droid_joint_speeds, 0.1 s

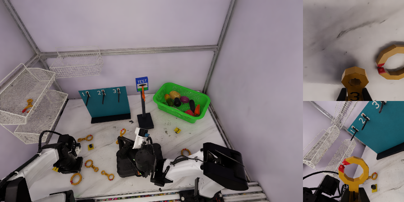R joints 71 84 33 52 33 51, 217 55 228, 79 61 0, 38 -50 -78, 10. L joints 4 70 34 -52 0 4, 170 318 24, 1 0 -100, 1 -100 0, 15. Camera -126 -65 822, 69 -5 -72, -8 -100 -1

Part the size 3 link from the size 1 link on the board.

[0.00, 0.00, 0.00, 0.00, 0.00, 0.00, 1.00, 0.00, 0.02, 0.02, -0.01, -0.01, 0.01, 1.00]
